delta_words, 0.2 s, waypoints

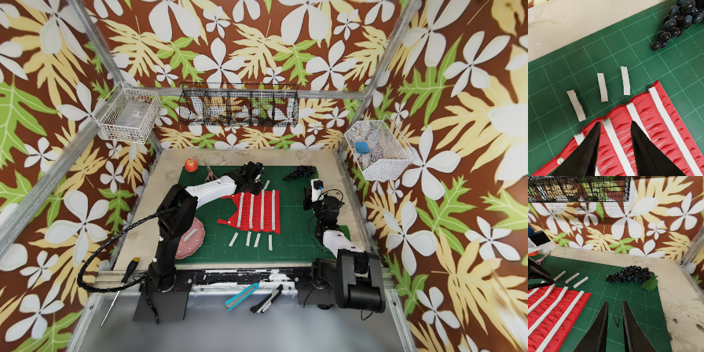R 214 724 468, -25 21 94, 97 0 26, 20. L -24 804 532, 28 83 48, 88 -2 -47, 37. Camera 880, 2 80 60, 100 -2 0

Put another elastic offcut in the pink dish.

R close 1 L right 21 down 14 away 23 tipaway 1 ccw 3 tipleft 1 close 1
